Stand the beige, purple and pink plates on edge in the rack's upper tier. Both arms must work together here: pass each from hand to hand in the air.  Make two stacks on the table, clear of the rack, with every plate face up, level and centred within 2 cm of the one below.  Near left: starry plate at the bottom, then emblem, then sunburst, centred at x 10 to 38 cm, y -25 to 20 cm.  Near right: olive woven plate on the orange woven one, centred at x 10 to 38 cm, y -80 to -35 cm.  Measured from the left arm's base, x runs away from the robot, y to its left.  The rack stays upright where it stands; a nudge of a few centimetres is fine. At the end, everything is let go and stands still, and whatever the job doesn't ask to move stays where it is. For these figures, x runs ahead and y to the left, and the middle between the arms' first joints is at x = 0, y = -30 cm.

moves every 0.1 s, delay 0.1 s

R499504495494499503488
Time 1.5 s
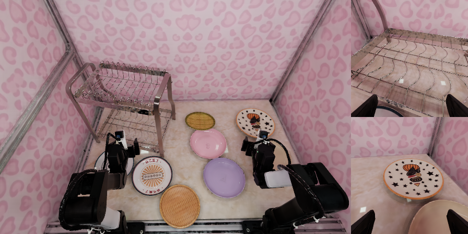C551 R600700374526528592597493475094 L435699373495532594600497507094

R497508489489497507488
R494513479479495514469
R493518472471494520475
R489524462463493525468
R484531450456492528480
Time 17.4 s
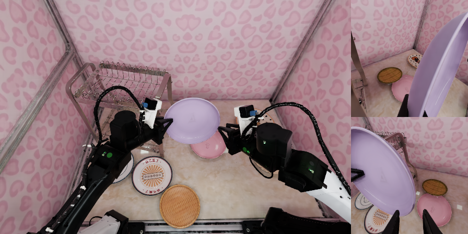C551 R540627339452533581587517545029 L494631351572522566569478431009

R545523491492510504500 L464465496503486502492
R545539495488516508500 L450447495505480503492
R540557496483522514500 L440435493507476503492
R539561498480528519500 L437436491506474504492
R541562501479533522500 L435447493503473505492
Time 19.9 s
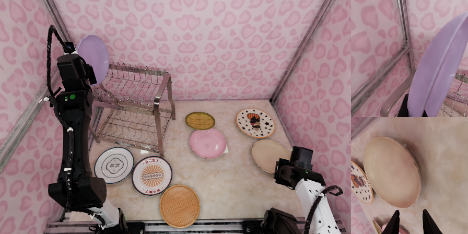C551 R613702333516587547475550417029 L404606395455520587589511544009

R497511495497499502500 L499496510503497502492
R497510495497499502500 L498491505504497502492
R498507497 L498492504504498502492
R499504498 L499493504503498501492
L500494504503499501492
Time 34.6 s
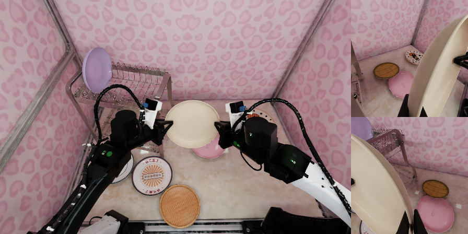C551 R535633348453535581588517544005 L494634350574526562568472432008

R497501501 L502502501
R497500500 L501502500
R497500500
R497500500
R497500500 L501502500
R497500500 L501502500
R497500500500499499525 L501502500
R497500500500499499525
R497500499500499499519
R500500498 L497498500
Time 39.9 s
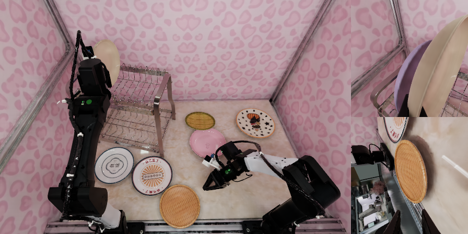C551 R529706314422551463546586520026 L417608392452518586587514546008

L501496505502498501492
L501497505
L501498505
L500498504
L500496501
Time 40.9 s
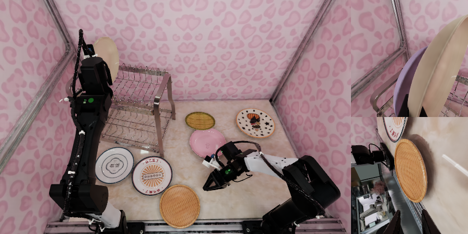C551 R529706313422551463547586519026 L417606393450515585586514549008

L501502500
L500502500
L500502500
L500502500
L500502500
L500502500
L500502500
hold
L500502500
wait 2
R497509499 L501510500496499501492
R494519497501500501500 L501519500492498502492
R490529494 L503526501489498502492
R488534491500499501500 L503530502488499502492
R489525495 L502527502490499502492
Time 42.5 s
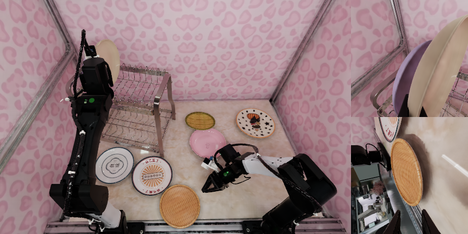C551 R528711312422551462547586518026 L418608393449519584586517548008

R486516498503500503500 L501526503490498502492
R484511499503501503500 L501525503491498502492
R488509497 L501520502493498502492
R489509497 L500515502495499502492
R489509497 L500512501496499501492
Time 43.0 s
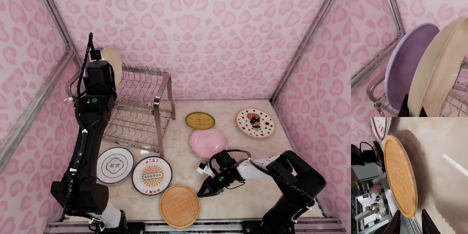C551 R523717310422550462546587519026 L418615393449525582586523546008

R489509495 L500509501497499501492
R493508496 L500508501497499501492
R494507497 L500508501
R493507497 L500507501
R493508494 L500506501
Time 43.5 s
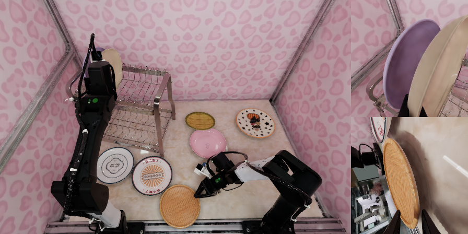C551 R520719309421550463546587519026 L418616393449526582585524546008

R495507495 L500504501
R497506497501500500474 L499503501
R499505498501500500474 L499503501
R500504497500500500490 L499503501
R501505497500500500495 L499503501
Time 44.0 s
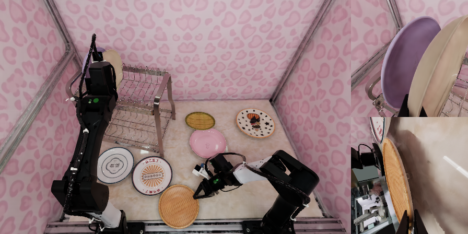C551 R518719308421550463546587519006 L419616393448526581585525546008

R501505497500500500495 L499503501
R501505497500499499495 L499502501
R501502498498499505495 L499502501
R501499498495499511495 L499502501
R501498498495500510495 L500502501
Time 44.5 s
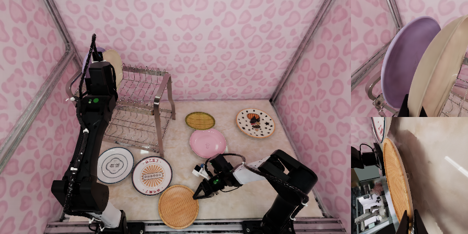C551 R518720308420547462543588519006 L419616393448526581585525546008

R501496499497500507495 L499502500
R500494501498500504495
R500494501498500503495
R500494501498500503495
R500494501498500503495
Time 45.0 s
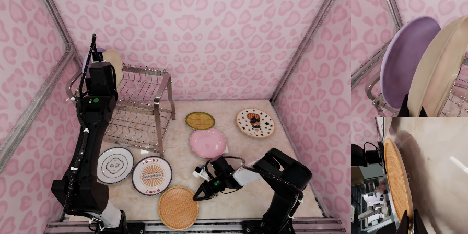C551 R518721307418543461539590517006 L419617393448526581585524546008

R500494501498500503495
R500494501499499503495
R499494500499499503495
R499495499
R499496499
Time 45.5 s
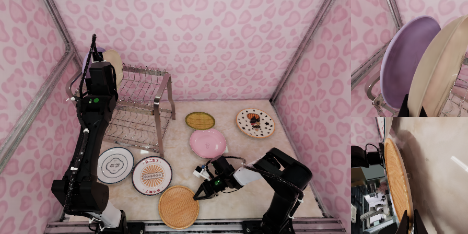C551 R518720307418541462539591515006 L419617393448526581585525546008

R499497499
R499498500
hold
hold
hold
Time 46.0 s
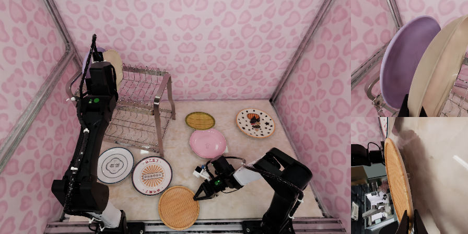C551 R518720307417540460537592515006 L419617393448526581585525546008

hold
L501501500500500500524
L501501500500500500524
L500500500500500499518
L499493499
L500490498503500499500
L501489499504500499500
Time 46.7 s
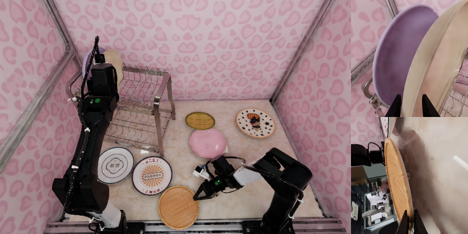C551 R518719307417540461537592515006 L419620394448529580585527545030

L501489499504500499500
L500490499504500499500
L500492499503500499500
L500494499
L501495499
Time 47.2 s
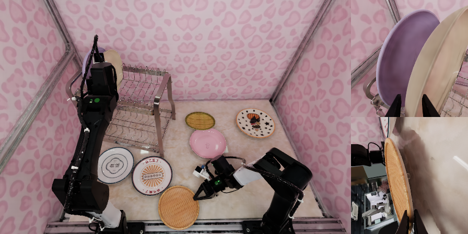C551 R518719307417540461537592515006 L419618394448528581585526546030

L501497500
hold
hold
R500486500 L506495489
R500473500 L513492479
R500451501501500499495 L520489465
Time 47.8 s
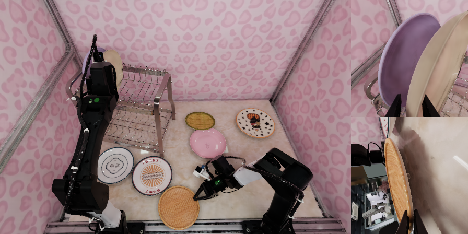C551 R518718307417540460537592515006 L419617393448527581585525546030

R499435501 L525488455
R507439501499503497495 L522496451498499500500
R516452498496506495495 L517505453496499499500
R537477501492515493495 L509529452493504496506
R552491508491523492495 L504546452493510492506
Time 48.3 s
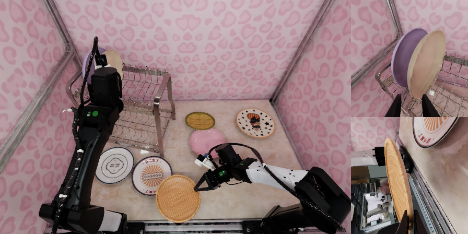C551 R519694310414538466533592521006 L430609377452523585588520544032

R568501515492532493495 L502566450493515489506
R576507516492536494495 L505572451495518487500
R580511517492538494495 L508575458497519487500
R580511515492536495495 L512574466499520487500
R578511511492534497495 L513561478500518489500
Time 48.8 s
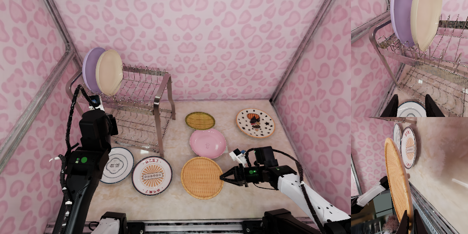C551 R548691321409541510541591499006 L428634355469534589595510529038

R575509507493532499495 L513547486501516491500
R572502508496531500495 L513524496502512494500
R570497510499531500495 L511512501501509497500
R567498512499530500495 L509505503500506499500
R564501513499529501495 L505505503500503500500
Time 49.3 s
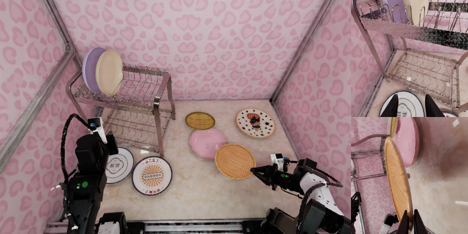C551 R583694331430545555537589473006 L430647348483535592598501517038

R546511510498522502495 L503506502
R533520509498516501495 L502506501
R515528505498508502495 L501507501
R505535501497505504495 L501507500
R501525499497503503495 L501504500
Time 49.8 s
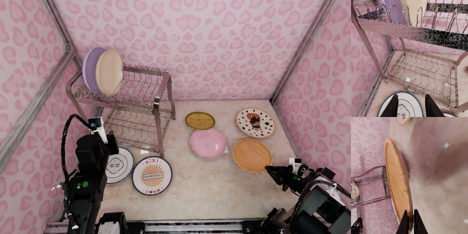C551 R599700335445545570530589466006 L431648349484534593599500516038

R501513499498502502495
R502504499
R500503498498501502495
R498503497497501503495
R497503497497501503495
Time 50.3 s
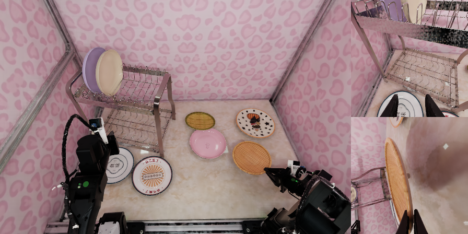C551 R600705335447545571530589466006 L431649349485535592599500516038

R497502497497501503495
R497502497497501503495
R497502497497501503495
R497502497498501502495
R498502498
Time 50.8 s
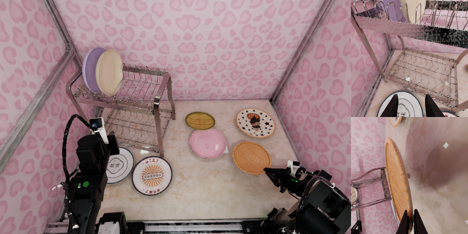C551 R600705335446545571528589464005 L431649349485535592599501516038

hold
hold
hold
hold
R502510500
R503519499500499498495
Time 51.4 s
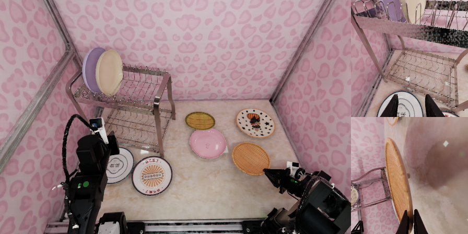C551 R600706335446546571526589463005 L431649349485535592599501516038

R502520499
R503520501501499497495
R504517502503499496495
R504517502503499496495
R504515502503499496495
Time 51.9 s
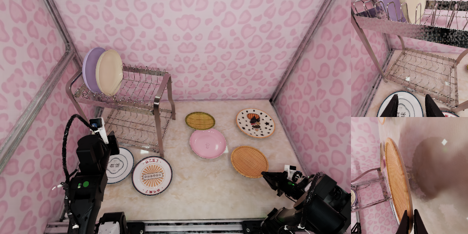C551 R599713334446546570525588461005 L431649349485535592599501516038

R504510502503498496495
R504509503503498496495
R503509502503499497495
R502510502503499497495
R501509501502499498495
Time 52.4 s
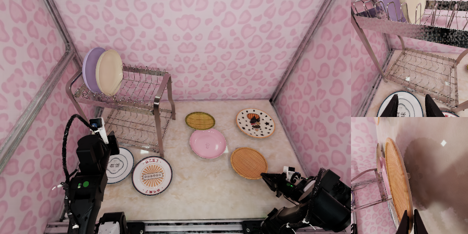C551 R600717334446547570526588462005 L431649349485535592599501516038

R501505502502499498514
R501502502502499498513
R500501502502499498510
hold
hold
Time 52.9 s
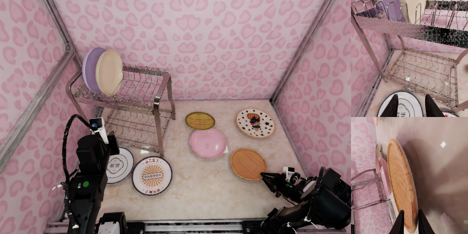C551 R601718334447546571528589463017 L431649349485535592599501516038

hold
hold
R505496492 L501510495496502494500
R512491483 L503519489492503488500
R517482476 L506537478483505477500
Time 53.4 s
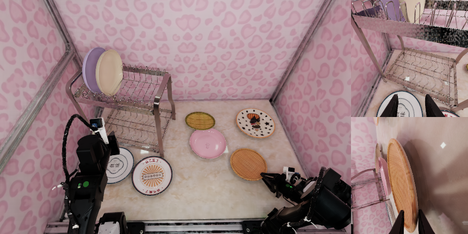C551 R602718333448546571528589463017 L432650348486536592599499515038

R516474472 L510552470476507468500
R505471478497495501500 L515562463472509460494
R496470485495495502500 L523565459471512456494
R496481507488498499500 L529567457470513453493
R504490526482503496500 L534571456469515451500
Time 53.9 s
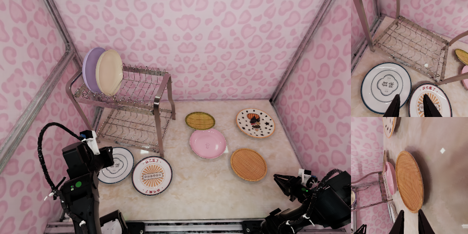C551 R611708328451546574529589464017 L429667338505560580593468518033

R514499550479510494505 L536568455470516451495
R529506566478519493505 L536561454472515451500
R535501578485528495500 L536555458477514455500
R539493585493535496500 L535551462481512459500
R537485587503538499500 L532539475490509473500
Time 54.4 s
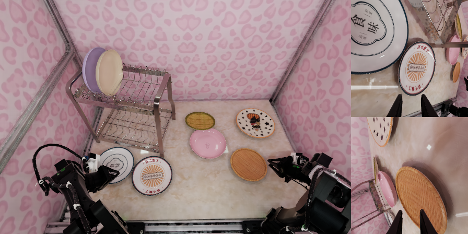C551 R609707348457563565532578446021 L435696324553571547565431531027

R535477589511540501500 L526529487497505484500
R533480579514535501500 L517512497502502492500
R531482570515531500500 L511503500502500494500
R529492552513523498500 L508497500501499494500
R524500539511516496500 L509496497500499493500
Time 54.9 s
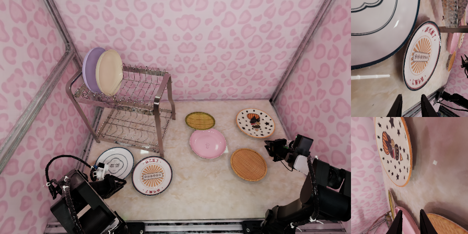C551 R613707373478559577509580441021 L440707320564566540558425531027

R521498526508511495500 L511495496499499492500
R517494518507508495500 L511495495498499492500
R513490513506506495500 L510496495497499492500
R511491511505505495500 L508497495497499494500
R510493509503505495500 L506498496498499496500
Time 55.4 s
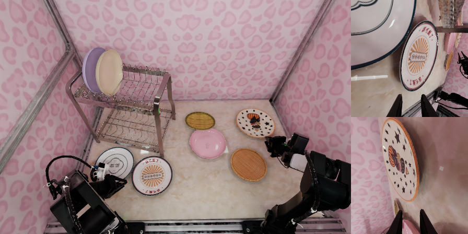C551 R617708379484555582504583445021 L441706320566563540555422530027

R510495508503504495500 L503499498
R508496507502503496500
R506496506502502497500
R504497504
R502497503
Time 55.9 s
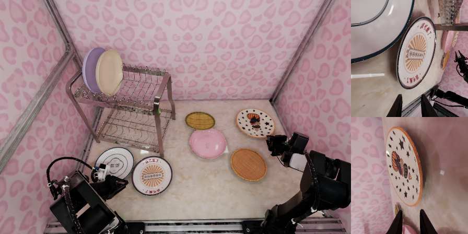C551 R619707380489554584506584447021 L443706319568561540553421532027

hold
hold
hold
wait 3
R498512501501500501500 L499510501
R497523504 L499520502
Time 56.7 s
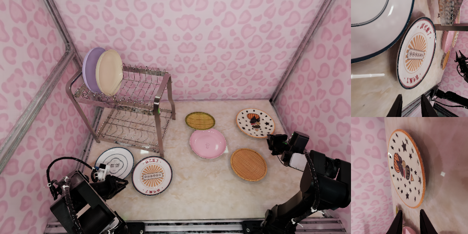C551 R619707381490553584506585447021 L443706319568562540553421532027

R496530508502500501500 L502529504
R495530510503500501500 L503534507
R497517507503501501500 L501524508
R499507511504501500500 L502517511503500502500
R500501514504502499500 L505513514504499502500
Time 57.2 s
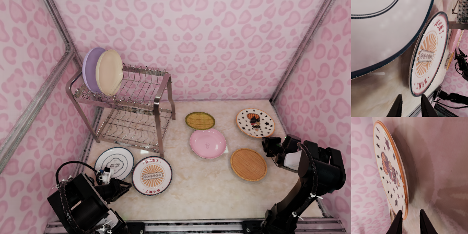C551 R618718385488553584505585447021 L445715319569562538552421533027

R500501512 L506510510
R500502512 L507508510
R501502512 L505506511
R502503512 L507506511
R502503508 L503504509
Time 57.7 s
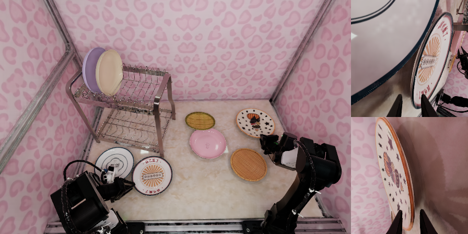C551 R617719390488550585506586450021 L448719321568562539553422532027

R501503506 L502504509
R501502506 L502504508
R500503508 L505504507
R501503506 L504503507
R502502503500501500478 L502501506502500501472
